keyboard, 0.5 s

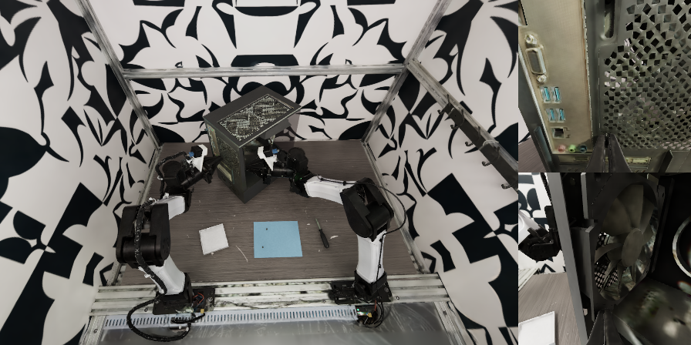R -34 645 503, -100 1 9, 9 0 100, 0. L -150 650 546, 72 0 70, 70 -1 -72, 5. Camera 887, 1 80 60, 100 -1 0

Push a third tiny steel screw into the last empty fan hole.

L> z15
